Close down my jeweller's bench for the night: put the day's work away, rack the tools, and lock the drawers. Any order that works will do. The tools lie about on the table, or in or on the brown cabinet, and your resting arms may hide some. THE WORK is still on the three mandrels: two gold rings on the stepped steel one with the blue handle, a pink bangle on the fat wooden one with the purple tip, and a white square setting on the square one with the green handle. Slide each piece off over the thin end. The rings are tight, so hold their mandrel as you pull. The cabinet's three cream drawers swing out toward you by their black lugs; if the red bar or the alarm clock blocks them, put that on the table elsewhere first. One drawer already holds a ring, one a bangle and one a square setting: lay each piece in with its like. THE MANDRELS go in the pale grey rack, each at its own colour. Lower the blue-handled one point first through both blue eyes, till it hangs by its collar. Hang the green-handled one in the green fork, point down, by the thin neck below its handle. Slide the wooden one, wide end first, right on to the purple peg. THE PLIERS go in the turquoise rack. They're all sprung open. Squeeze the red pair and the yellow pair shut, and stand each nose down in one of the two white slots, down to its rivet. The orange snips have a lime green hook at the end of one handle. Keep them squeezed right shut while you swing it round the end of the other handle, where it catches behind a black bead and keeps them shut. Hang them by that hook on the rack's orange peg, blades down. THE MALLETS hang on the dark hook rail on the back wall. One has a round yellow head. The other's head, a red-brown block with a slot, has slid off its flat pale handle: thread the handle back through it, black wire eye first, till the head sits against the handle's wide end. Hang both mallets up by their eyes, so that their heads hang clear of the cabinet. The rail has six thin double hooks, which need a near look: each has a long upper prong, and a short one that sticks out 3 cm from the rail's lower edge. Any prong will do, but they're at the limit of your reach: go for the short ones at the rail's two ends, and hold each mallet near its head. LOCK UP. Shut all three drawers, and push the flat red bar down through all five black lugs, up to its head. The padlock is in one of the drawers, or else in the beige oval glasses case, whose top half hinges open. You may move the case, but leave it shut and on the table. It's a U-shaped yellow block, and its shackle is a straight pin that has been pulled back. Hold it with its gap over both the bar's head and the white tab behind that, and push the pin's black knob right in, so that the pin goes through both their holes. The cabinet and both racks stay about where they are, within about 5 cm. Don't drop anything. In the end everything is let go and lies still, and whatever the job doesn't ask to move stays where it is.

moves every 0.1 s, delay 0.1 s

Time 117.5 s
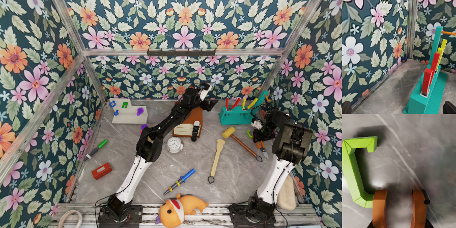C550 R634724378501600499598499520043 L561669422583514554554501416094

hold
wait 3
R499485499 L490498492499501499475
R499470499 L480495484498502497475
R499463499 L475491480498503497486
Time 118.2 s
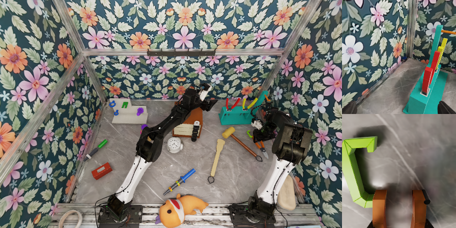C550 R634723378500600498598500520043 L560676420583518553554498416069

R496455498502500501490 L472463475501505492470
R490452494504500502490 L467440474504505488470
R487453492504500502490 L467436474504505487484
R478455492510501504490 L468440470503507487473
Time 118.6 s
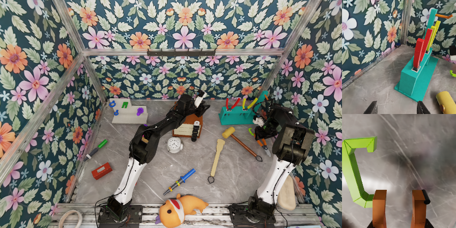C550 R633714377500600499598500520043 L551674413585519549551491415040

R469461491514501505490 L471450466500508488473
R463469489516501507490 L472462464498509489486
R460473492518501508490 L472465462496509489486
R461475498520501509490 L472465460496510489486
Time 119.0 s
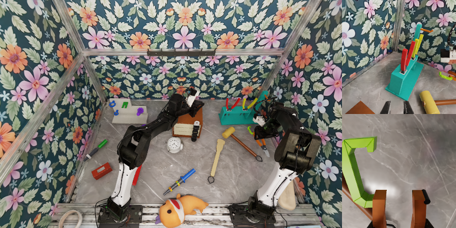C550 R624706372496600508598503519043 L543667404589513543545483412003

R464477500520501509490 L473465461497510490500
R463477501521500511490 L474465458497510490500
R462476501521499512490 L474467456497511490500
R462477501520499512490 L476473456496510491500
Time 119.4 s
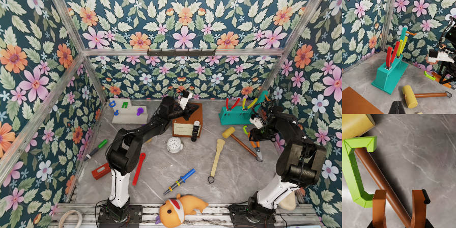C550 R613702368487596523598508519043 L536662392593509535536474411000

R461476501520498512490 L476476455496510491500
R460476500520497513490 L476479454495510492500
R462477499519497513490 L477482455495510493500
R461477499519496514490 L477483454496510493500
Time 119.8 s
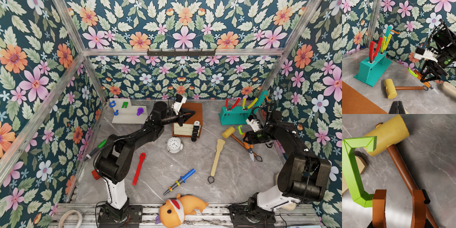C550 R602698365477591536596515522043 L529660380596505527527464411000

R460477500519496515490 L477485453496510493500
R461478499518495515490 L478488454496510494500
R460478499517494516490 L479491454496510494500
R460477499517494517490 L479493453496510495500
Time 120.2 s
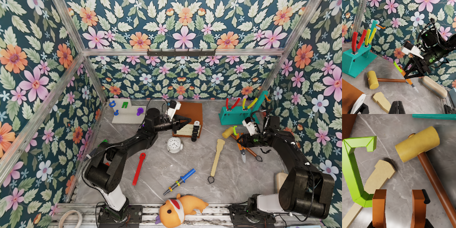C550 R591695363465582545593524528043 L523659368598502519518457412000

R461478498516493516490 L481496454496510495500
R460477497516492517490 L481498454496509496500
R460476497516491517490 L482499454496509496500
R461477497515491517490 L482501455496509497500
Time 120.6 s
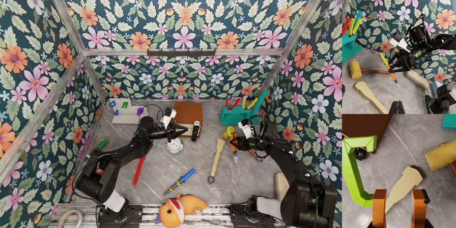C550 R580693360452572550587533536043 L518661354599500510509450414000

R461477495514491517490 L482501455496509497500
R461477495514490517490 L481503454496509497500
R462477495514490516490 L482504455496509497500
R459476493514488518490 L487501468498506497500
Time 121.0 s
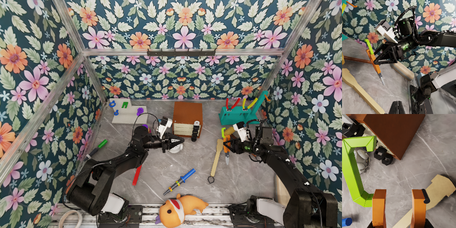C550 R569691357438560551579542545043 L513664341600498502501444417000

R455475492514486519490 L492496482500504498500
R464476494513488516490 L495494492
R463475493513487516490 L495495494
R461474492513486517490 L495496495
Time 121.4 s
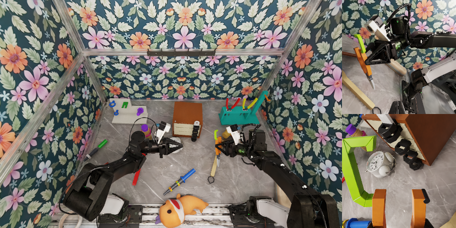C550 R558690354426548546567550555043 L512664338600497499498443418000

R467477492512487515490 L495496495
R464478491512486516490 L496497496
R462479491511484517490 L497499497
R467481491510486514490 L499501499
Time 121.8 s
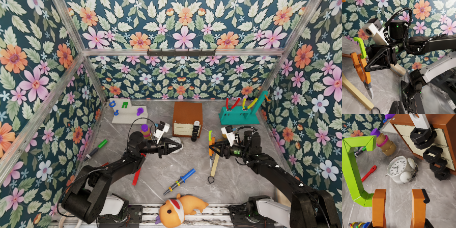C550 R547688351415536538552555565043 L511663337600496498497445417000

R466479489510485514490 L499502500
R464476488512484516490
R469480489511485513490
R470483488510485513490
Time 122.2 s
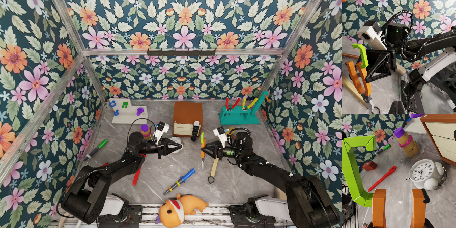C550 R536688347406525525535560572043 L511663337600496498497444417000

R472479489511486513490
R471480487511485512490
R480482489509489510490
R485481491510491509490
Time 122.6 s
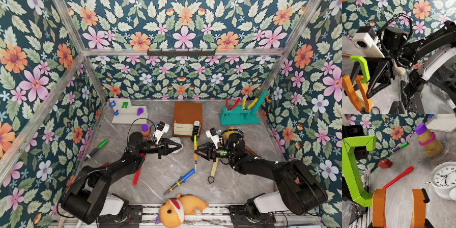C550 R528687344402517514521561576043 L511663337600496498497444417000

R486481493510491508490
R485484492509491508490
R486485493508492507490
R488482495509493507490
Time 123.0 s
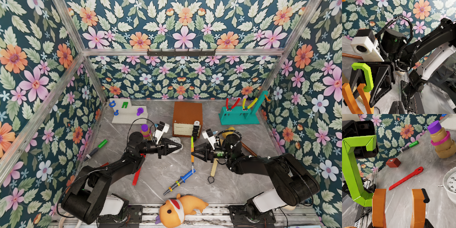C550 R524688342401513507514561578043 L511663337600496498497444417000

R489481496509493507490
R489481497509493507490
R489483497509493507490
R491483497508495506490
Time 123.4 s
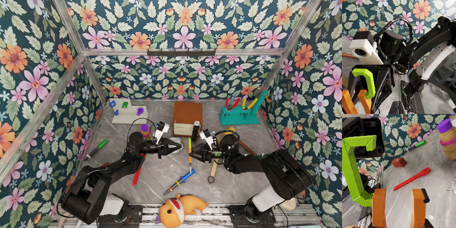C550 R521687341401510502508560579043 L511663337600496498497444417000

R494483498508496505490
R497483499508497505490
R498484500508498504490
R498485500507498504490
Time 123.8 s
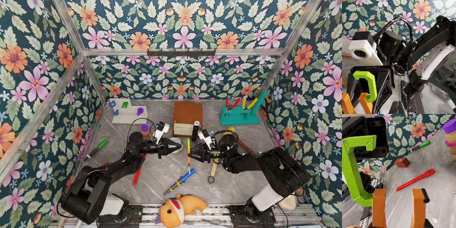C550 R520686341400508501506560580043 L511663337600496498497444417000

R498486500507498504490
R498487500506499503490
R499492499505499502490
R500496499
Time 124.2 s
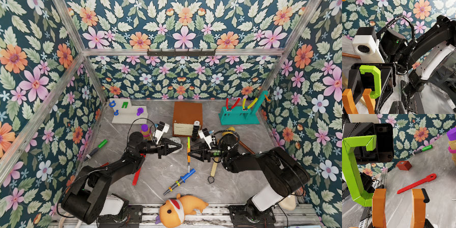C550 R519684341400506500503556583043 L511663337600497498497444417000

R500497499
R500498500
hold
hold
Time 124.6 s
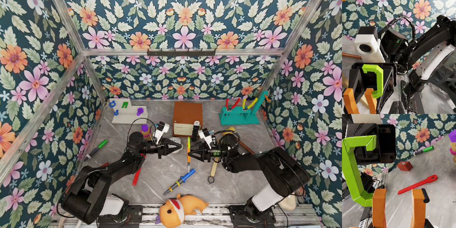C550 R519683341400505499502555583043 L511663337600497499497444417000

L513500500
L525500501500499499500
L532499503
L535499509500498498500
L523497520501496498500
L513498525502496498500
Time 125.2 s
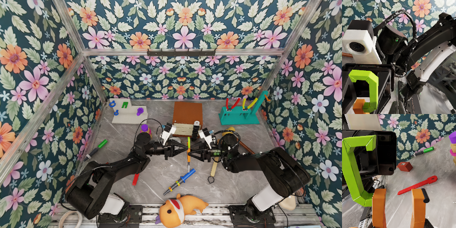C550 R519683341400505499502555584043 L520665336600497497496441419000

L506497527503496498500
L503495526504498498500
L502497526504498498500
L502502524502499498500
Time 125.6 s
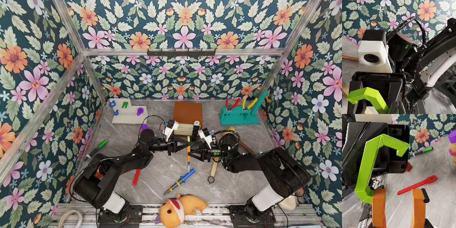C550 R519683341400505500503555583043 L521665343600496499497442418000

L503507520
L503508516
L503504511
L503502508503501499500
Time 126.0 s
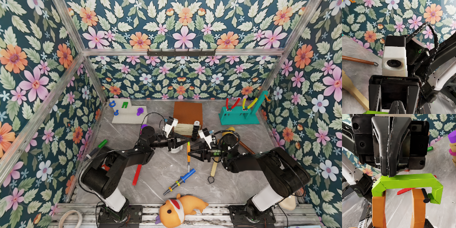C550 R519683341400505500503555583043 L521669349600496501499441419000

L503502506504501499500
L503504506503501499500
L503504506503501499500
L504505505503501499500
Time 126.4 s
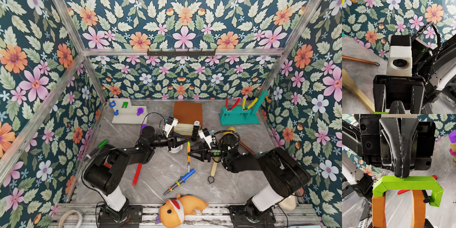C550 R519683341400505499503555583043 L521670350600496501499441419000

L504507504503502499500
L504508504
L504507503
L504506501
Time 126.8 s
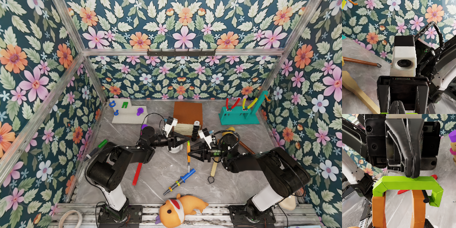C550 R519683341400506499502555583043 L521671351600495502498443418000

L504505500
L504504500
L504504500
L504504500
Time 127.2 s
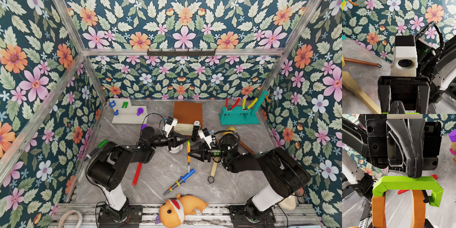C550 R519683341400506499502555583043 L521671351600495502498444417000

L503504500
L502504499
L501503499
L501503498
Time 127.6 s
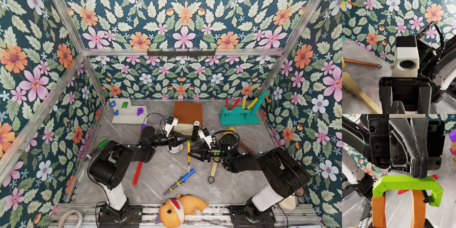C550 R519683341400506499502555583043 L522671352600494501497444417000

L500503499
L500503499
L500503499
L500503499
L500503499
L500503499
L500503499
L500503500
R513499508502505499490 L492502500
R526498516503509498490 L484501501
R537499522505513497490 L478499501
R533502519503512496490 L481498499
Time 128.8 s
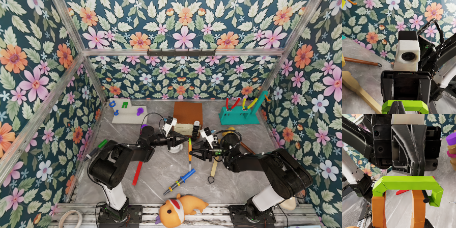C550 R525679345400504506507549587043 L519673352600496499497443418000

R532514515498511494490 L480490502
R534522514494512493490 L478485502502498498500
R540523518493514493490 L474483503503497497500
R531522512492511494490 L480481502505497497500
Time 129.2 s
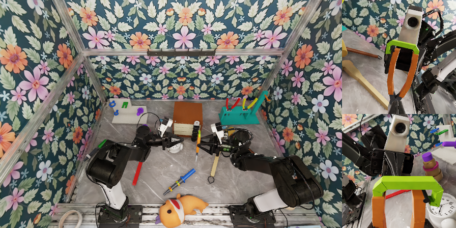C550 R535677352402505521521541589043 L512676353600498498498439421000

R530521511493510495490 L488479500506498496500
R533521513493511495490 L495478499507498496500
R541520517494513494490 L496478499507498496500
R531519511493510495490 L496479501507497497500
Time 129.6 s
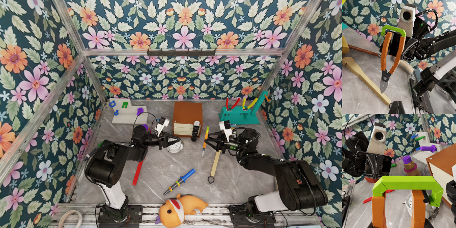C550 R546678358406508534534537586043 L510675352600498497496438422000

R529517511494509496490 L496480501507497497500
R532515514495510496490 L497482502507496497500
R540513519496513496490 L498489502504497498500
R531512515496510497490 L499496503502498499500
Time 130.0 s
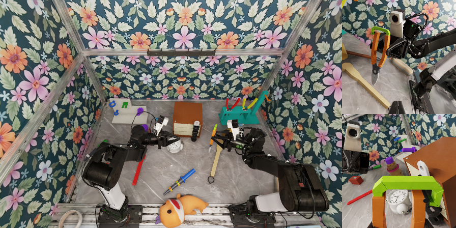C550 R556679364411511545546534582043 L510670352600496497495443418000

R529511514496509498490 L499500503
R532511516496511498490 L500500503
R540511521497514497490 L500501502
R531513517495511498490
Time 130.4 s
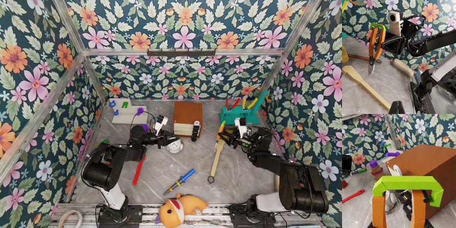C550 R566677369418510556556527578043 L509670352600495499496444417000

R531516518495511498490
R534517519494512499490
R542516523495515498490
R533514518495511499490
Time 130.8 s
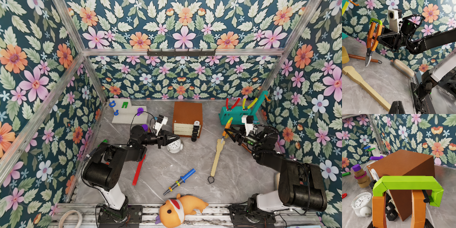C550 R576678374425511565566523571043 L509670352600495499497444417000

R532513518497511499490
R535514519497512499490
R542514523498515499490
R534512518498512499490
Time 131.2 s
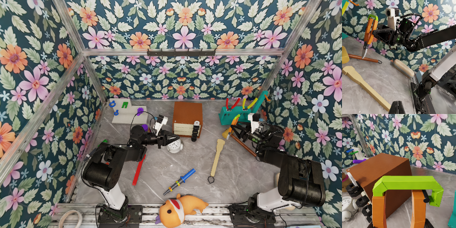C550 R585678380433511574574520564043 L509670352600495499497444417000

R534510519499512499490
R537510520499513499490
R544511524499515498490
R536512518498513499490
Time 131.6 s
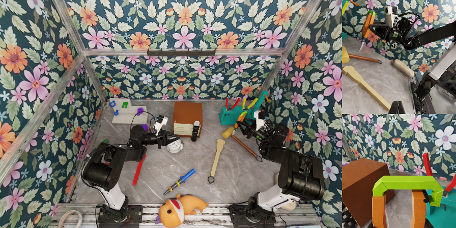C550 R595677386443509581582514556043 L509670352600495499497444417000

R535512518498513499490
R538513519499514499490
R545513524500516499490
R538514518498513500490
